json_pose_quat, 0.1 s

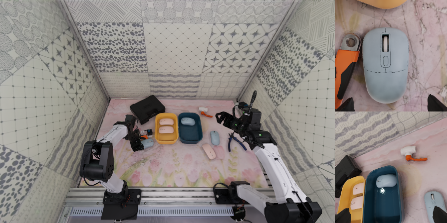R 340 -257 273, 81 22 -55, -8 -88 -47, 93. L 292 234 55, 9 -29 -95, -94 -33 1, 83. Camera -109 63 883, 63 -1 -78, 0 -100 1
{"right": {"position": [0.340, -0.257, 0.273], "rotation": [0.200, -0.868, 0.146, -0.430], "gripper": 0.093}, "left": {"position": [0.292, 0.234, 0.055], "rotation": [0.092, 0.807, -0.571, 0.120], "gripper": 0.083}}

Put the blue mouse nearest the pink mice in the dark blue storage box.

{"left": {"position": [0.295, 0.227, 0.039], "rotation": [0.090, 0.807, -0.570, 0.122], "gripper": 0.084}}
